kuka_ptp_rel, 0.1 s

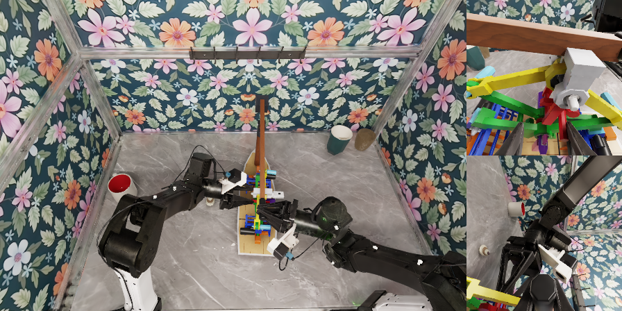R joints 36 74 26 48 -35 -89, 244 -12 223, 33 95 -3, 5 2 100, 18. L joints -20 105 60 8 68 39, 334 15 156, -5 -97 -24, -100 7 -6, 45. Camera -107 72 900, 63 -1 -78, -1 -100 0

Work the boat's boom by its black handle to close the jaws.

R: PTP_REL {A1 0.14, A2 -0.35, A3 0.27, A4 -0.42, A5 0.17, A6 0.31}
R: GRIP(4.6)
L: PTP_REL {A1 -0.01, A2 -0.04, A3 0.01, A4 -0.01, A5 0.07, A6 -0.02}
L: GRIP(45.8)
